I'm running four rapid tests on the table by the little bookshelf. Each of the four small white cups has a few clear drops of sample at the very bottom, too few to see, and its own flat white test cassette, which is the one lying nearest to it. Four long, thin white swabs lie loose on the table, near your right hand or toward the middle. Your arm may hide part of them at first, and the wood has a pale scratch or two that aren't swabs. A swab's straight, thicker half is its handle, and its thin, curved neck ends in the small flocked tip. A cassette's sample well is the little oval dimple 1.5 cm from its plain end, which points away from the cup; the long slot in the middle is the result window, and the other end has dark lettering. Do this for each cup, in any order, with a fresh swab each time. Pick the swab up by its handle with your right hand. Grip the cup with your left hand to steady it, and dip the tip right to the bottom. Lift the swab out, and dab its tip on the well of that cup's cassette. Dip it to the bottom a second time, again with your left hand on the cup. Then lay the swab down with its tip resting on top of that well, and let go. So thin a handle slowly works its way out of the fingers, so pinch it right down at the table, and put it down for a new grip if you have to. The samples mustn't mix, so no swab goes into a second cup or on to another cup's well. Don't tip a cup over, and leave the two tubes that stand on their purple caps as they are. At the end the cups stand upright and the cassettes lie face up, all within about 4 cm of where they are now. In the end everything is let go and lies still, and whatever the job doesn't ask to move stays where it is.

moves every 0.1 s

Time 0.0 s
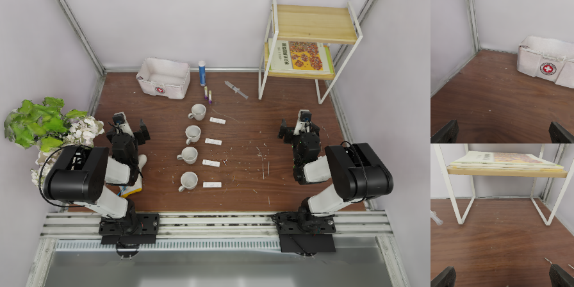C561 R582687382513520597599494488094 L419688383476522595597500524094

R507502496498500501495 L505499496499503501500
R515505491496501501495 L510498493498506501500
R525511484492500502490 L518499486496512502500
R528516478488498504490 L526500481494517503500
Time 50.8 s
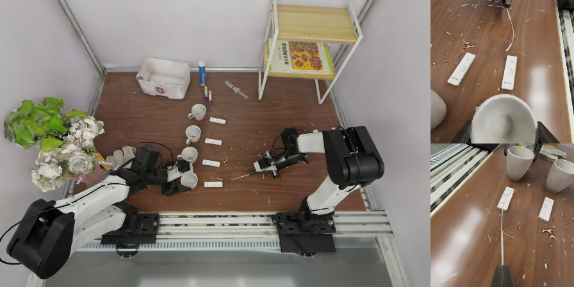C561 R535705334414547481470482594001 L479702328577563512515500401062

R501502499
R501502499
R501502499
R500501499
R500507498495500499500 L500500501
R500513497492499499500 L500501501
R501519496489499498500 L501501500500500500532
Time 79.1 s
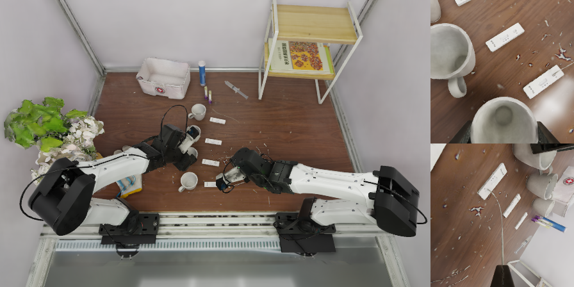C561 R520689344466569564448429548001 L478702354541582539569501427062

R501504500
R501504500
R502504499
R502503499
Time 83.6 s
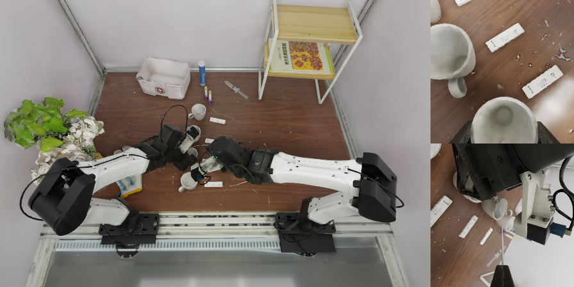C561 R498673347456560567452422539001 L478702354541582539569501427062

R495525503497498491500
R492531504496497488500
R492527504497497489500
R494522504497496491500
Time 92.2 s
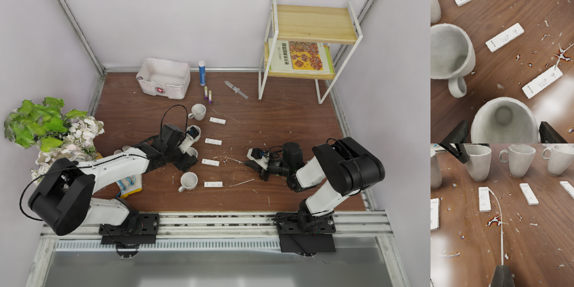C561 R532709346417544535535493593001 L478702354541582539569500427083

R502518492492500498500 L500501500500500500520
R502515493493500498500 L499502499
R501510495495499499500 L499501499
R501507496496499499500 L499500499
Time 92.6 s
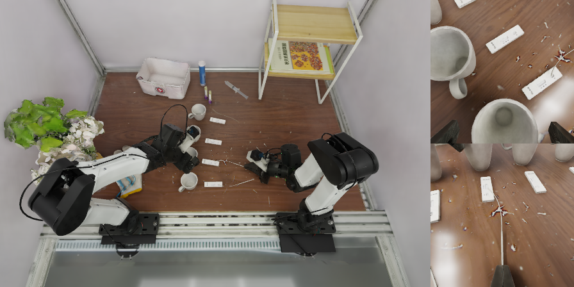C561 R532712345418547533535497593001 L479702355541582539569501427093

R500505497498499499513 L499494498
R500504497498499500513 L498487497
R500504497498500500510 L496481494498500502500
R500504497 L493480491496500503500
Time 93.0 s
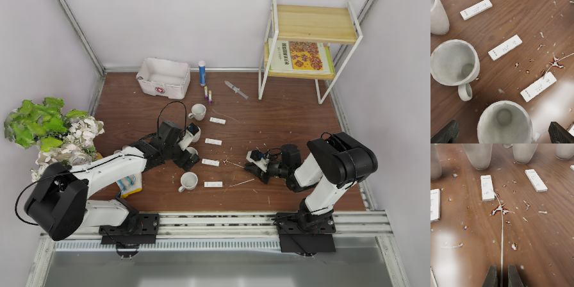C561 R532713345418547532535498593013 L479696356543580542569501427093

R500494498498501500500 L491478487494500504500
R500484499499503500500 L489477484493500505500
R502478502498511498500 L491478493494499504500
R505480504495519496500 L494480503496498502500
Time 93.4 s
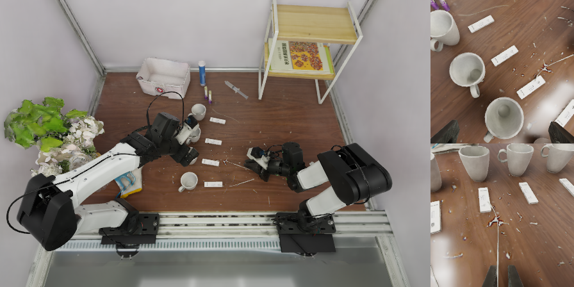C561 R531705347419544538539493592013 L479684356543580542569501427093

R509492503491522495500 L497492517497497501500
R513503504488524494500 L498502528498497500500
R515509505488523494500 L501510536499497500500
R513511504490519495500 L504509530
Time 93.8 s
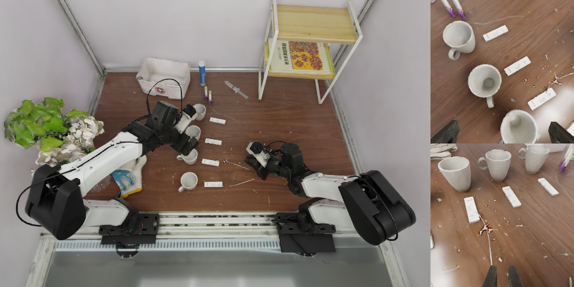C561 R532701348428548550555496583013 L478683365540580544573501432093

R512504505493519496500 L508507533503501497500
R511500506496520497500 L510509537504501496500
R509493506498522498500 L509514543504500496500
R513492507499526498500 L507523530502500498500
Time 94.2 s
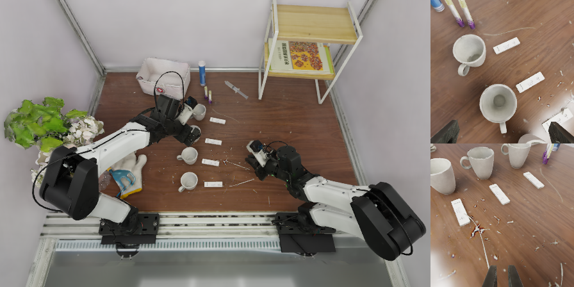C561 R533700348438551559567496574013 L479686376540578548575501434093

R518494507499531498500 L504527516500501499500
R523495506499534498500 L503520505
R527497505500536499500 L501517499
R530499502501537499500 L499516496497502501500
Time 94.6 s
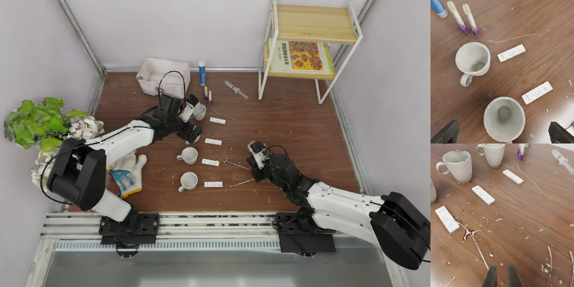C561 R535698347454552572583495556013 L481688380541576550576502435093

R533500500502538500500 L499517495497502501500
R537504497503538500500 L498517494496502501500
R540505495504538500500 L498518494496502502500
R540507492504536500500 L498515494496502502500
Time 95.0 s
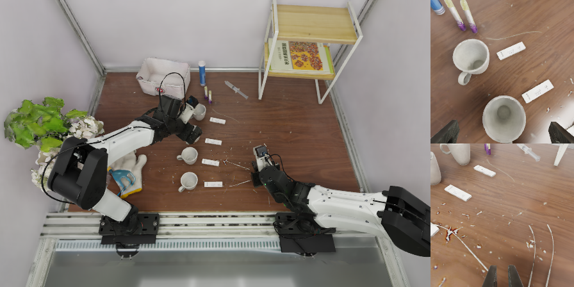C561 R540700344476551582595494531013 L480690379541577549575502434093

R539510489504533500500 L499510496497501501500
R534511490503530502500 L500504498
R527509493503526503500
R521505496504522505500
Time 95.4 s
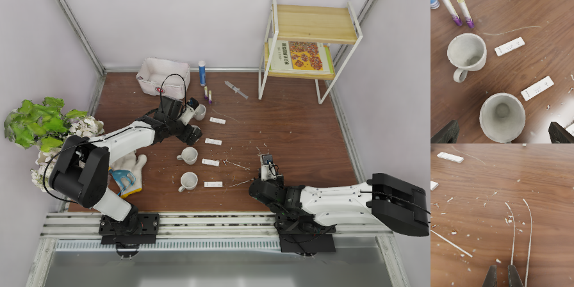C561 R548706339496553584599493509013 L480692379542578547574501433093

R516501498505517505500
R511500500505513505500
R507500502504509504500
R505500502504507503500
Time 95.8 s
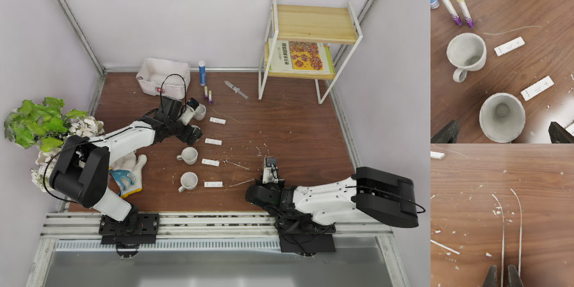C561 R550709338503554584600496499013 L480692379542578547574501433093

R502500502504506503500
R501500502504505503500
R501500503504505502500
R500496504505504503500
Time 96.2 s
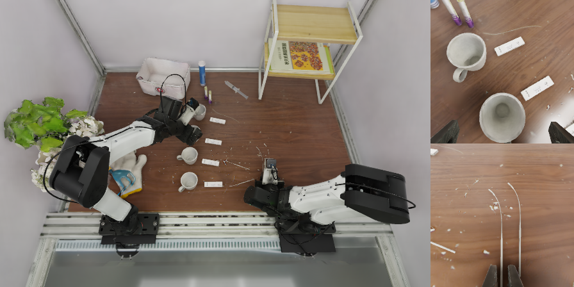C561 R550712337505555583600498496013 L480692379542578547574501433093

R500494503505503502500
R500492504505502501500
R502492503505502500500
R502492503504502499500
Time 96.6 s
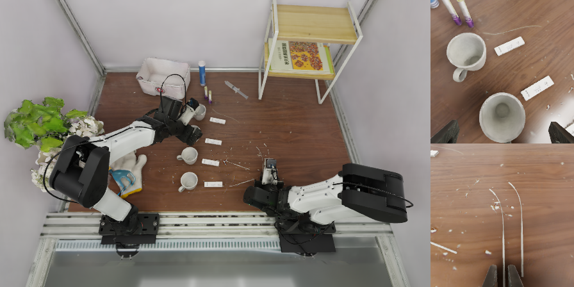C561 R550712338504555584600500495013 L480692379542578547574501433093

R502493503504502499500
R502493503504502499500
R503495502503501499500
R503497501
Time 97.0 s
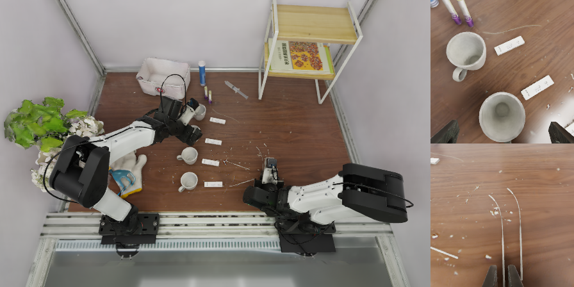C561 R550710338505552585600500494013 L480692378541578547574501433093

R502499500
hold
R501502499
hold
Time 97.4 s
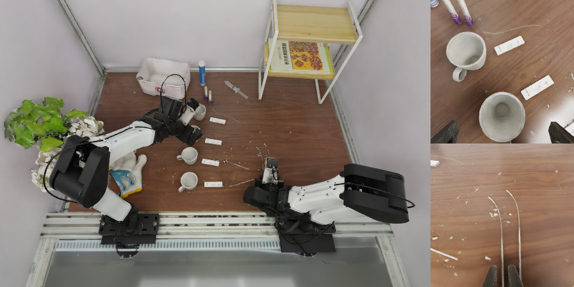C561 R550710339506551586600500494013 L480692378541578547574501433093

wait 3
R501507500 L500506501
R500512500 L500513502
R497514500500499502500 L502519505502500499500
R494512501501499505500 L503522507504500498500
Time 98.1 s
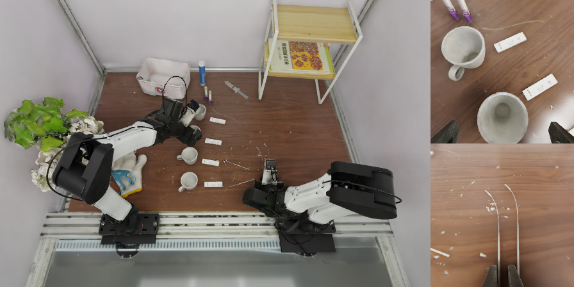C561 R551713338507551585600496494013 L480697379541579546574500433093

R494510501501499505500 L502521505503500499500
R497510500500499503500 L502518504
R499510498498499502500 L502509504503500499500
R500510497496498501500 L502503504503500499500
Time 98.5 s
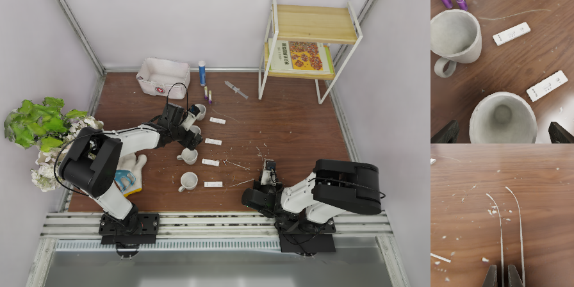C561 R550714340507547588600499492013 L481703379541579546574500433093

R500510496495498500495 L502499503
R500510495494497500495 L501499503
R501510495494498499495 L501499502
R501510495494498499495
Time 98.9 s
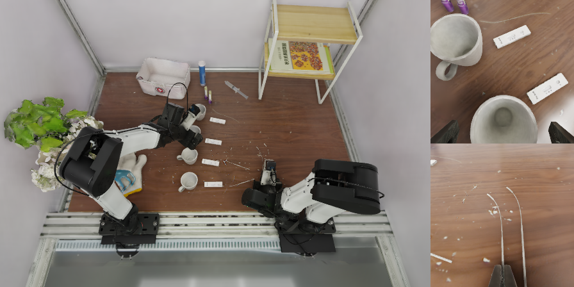C561 R550714340507547588600500492002 L481702380541578547574501433093

R501509495495498499500
R501509496495498499500
R501508496495498499500
R501508496495498499500
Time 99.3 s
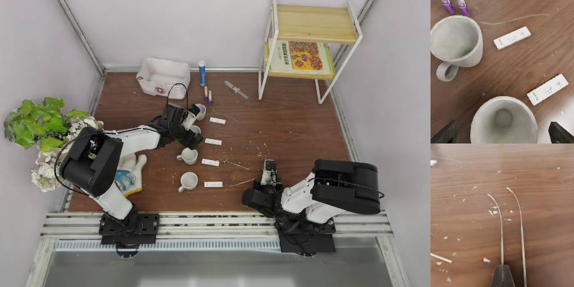C561 R550714340506547588600501492001 L481702380542577547574501433093

R501504496497498499505
R501501496499498499500
R502496496501498498500
R504491497504499497500
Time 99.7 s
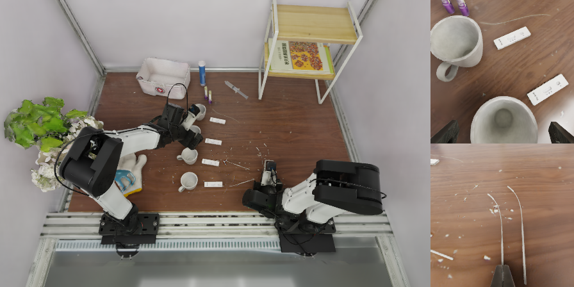C561 R550714339505548588600501494001 L481702380542577548574501433093

R505479498503500496500
R505469499503501497500
R503468501503502498500
R503469502503502497500
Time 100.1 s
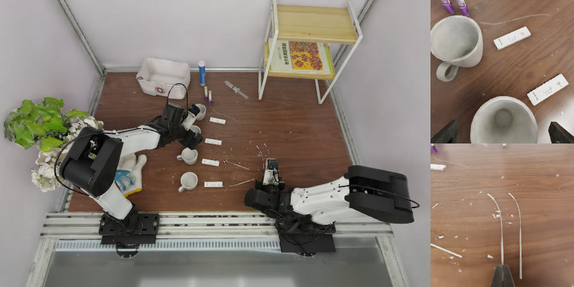C561 R550708338503549587600500496001 L481702380542577548574501433093

R507475502503502494500
R507474502504502495500
R504474503504502497500
R503478504504502498500
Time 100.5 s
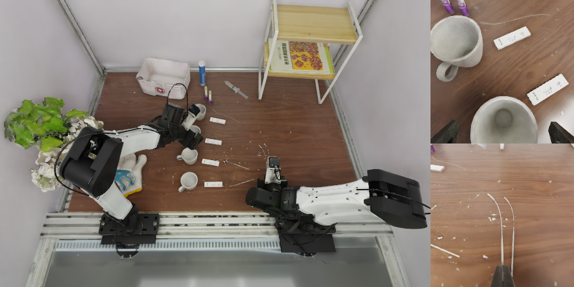C561 R552704337505550586600496496001 L481702380542577548574501433093

R500479504505502500500
R498479505506502501500
R495477506506502503500
R493476506507502505500
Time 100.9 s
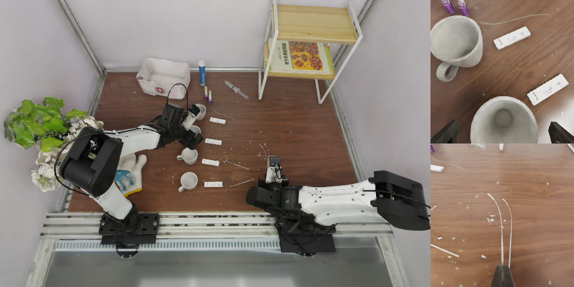C561 R552702337506551586600495496001 L481702380542577548574501433093

R493476506507502505500
R494479506506502504500
R495480506506502504500
R495482506506502504500
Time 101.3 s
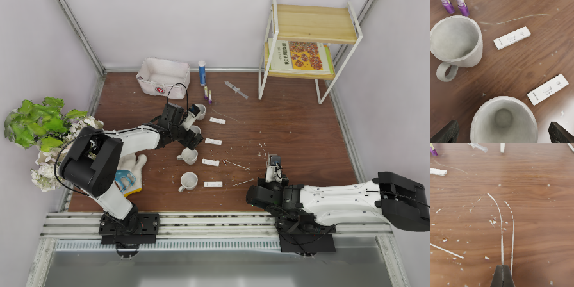C561 R551700337505550586600496497001 L481702380542577548574501433093

R496483506506502503500
R496483506506502503500
R496483506506503503500
R497485505506503503500
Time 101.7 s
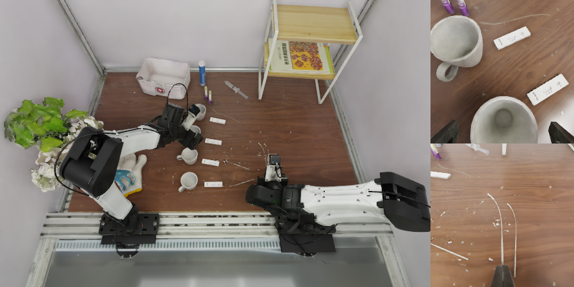C561 R550698337504550587600498496001 L481702380542577548574501433093

R500489505506503501500
R503494503504502500500
R502497502
R501498501
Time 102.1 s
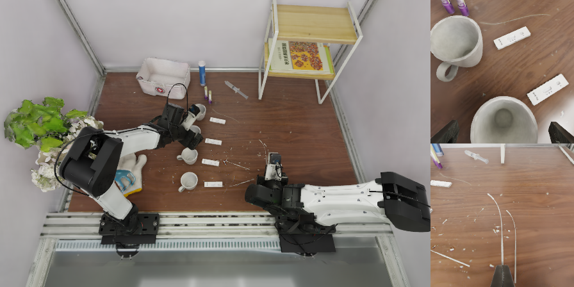C561 R550696338505546589600499495001 L481702380542577548574501433093

hold
hold
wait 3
R499498500500497497500 L500500500500500500495
R499495500501495495500 L500500500500500500495
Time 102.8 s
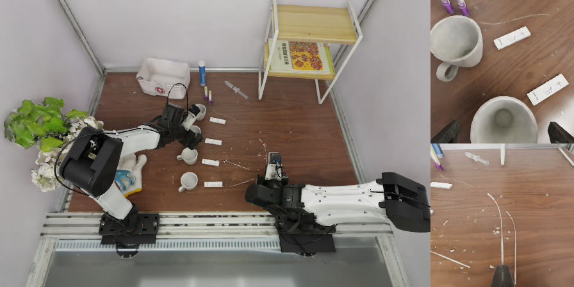C561 R550695338505545589600499495001 L481702380542577548574501433090

R498489501502490490500 L500500500500500500490
R498486502503486485500 L500500500500500500490
R497484503504483481500 L500501500500500500490
R496485503504481478500 L500500500500500500490
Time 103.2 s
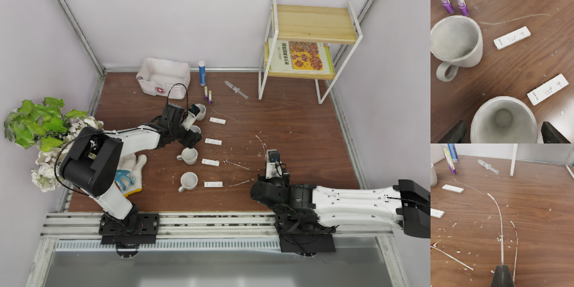C561 R549689339498541591599490507001 L481702380542577547574501433075

R494487504503480476500 L500500500500500500490
R491487504503478476500 L500500500500500500490
R488487504502477476500 L500499500500500500490
R484487504502476477500 L500499500500500500490
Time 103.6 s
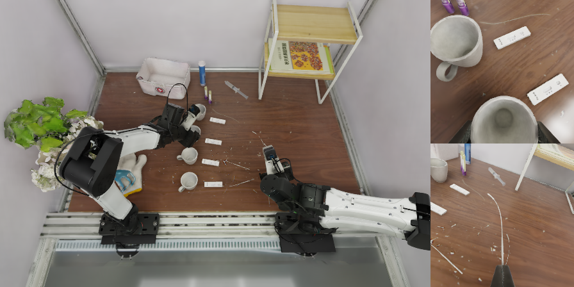C561 R549683341491538592593470521001 L481702380542577547574501433062

R481486505503475477500 L500499500500500500494
R478482506503474479500 L500499500500500500495
R474476507504473481500 L500499500500500500495
R471472507505473482500 L500499500500500500505
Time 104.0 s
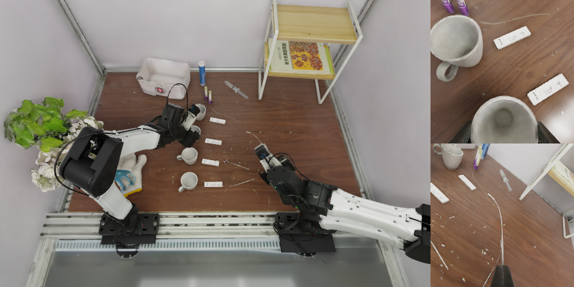C561 R547679344484540590577448537001 L481702380542577547574501433062

R468472507506472483500
R466473508506472483500
R465475509506473483500
R464475510506473484500
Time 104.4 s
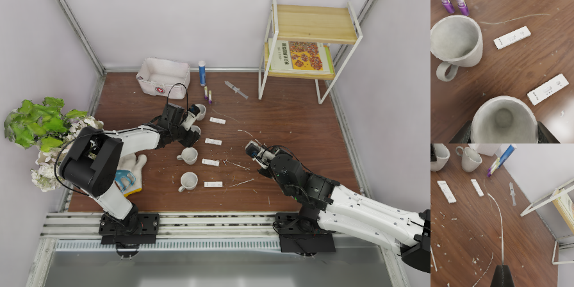C561 R542674347475542587556433549001 L481702380542577547574501433062

R464475511507473484500
R464475511507473485500
R464476512507473485500
R463477512508473486500
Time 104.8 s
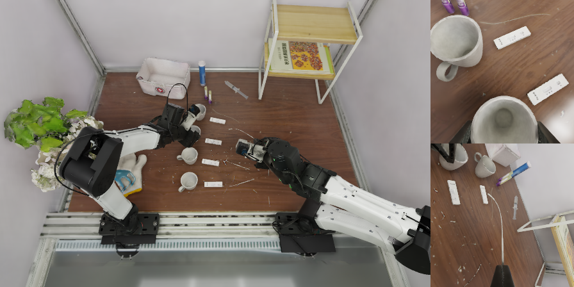C561 R536669352467546582532423556001 L481702380542577547574501433062

R463480513508473486500
R463482513508473486500
R464483515508474485500
R464482516508474486500
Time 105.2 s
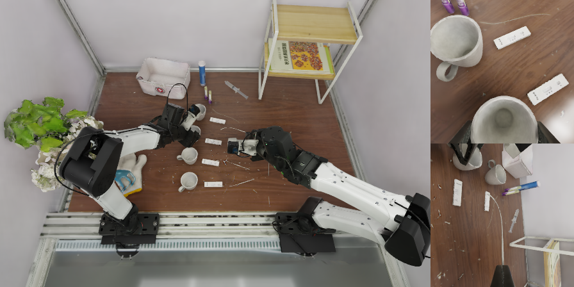C561 R529668357461551576504418557001 L481702380542577547574501433062

R463486516508474486500
R463489516508475485500
R462493516507475485500
R460494517506475485500
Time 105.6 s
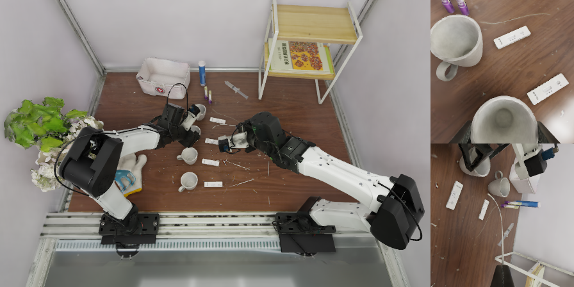C561 R520667364457556571478417552001 L481702380542578547574501433062

R460496519505477486500
R460499520503479487500
R470501512502484491500
R474506509500488495500
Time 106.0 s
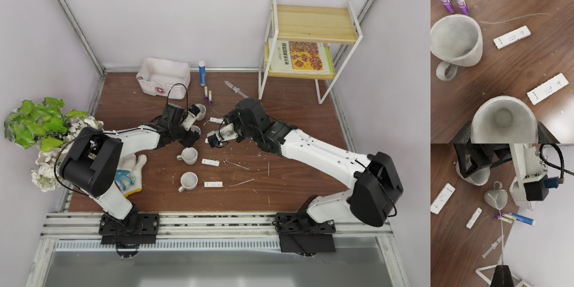C561 R511667371455560566460420545001 L481702380542578547574501433062

R476509505498491497500
R473510506497492499500
R474508505498493500500
R477506503498494501500
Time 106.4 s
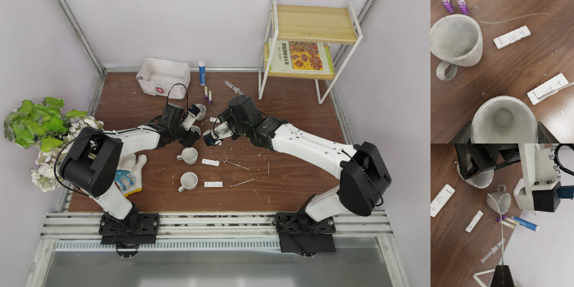C561 R508671374457564564455423546001 L481702380542578547574501433062

R479502501499494502500
R479501499499494502500
R480501498499494502500
R480503498499494502500
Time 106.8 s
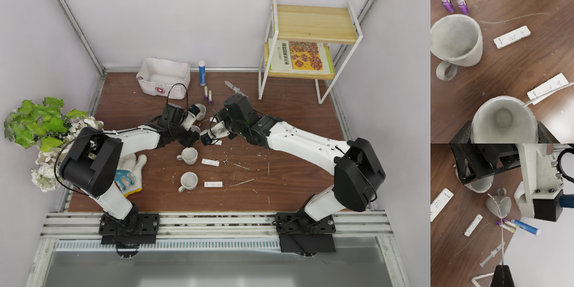C561 R505672375456564563454424546001 L481702380542578547574501433062

R480504498498494502500
R480505498498494501500
R482502498499494502500
R485501497499494502500
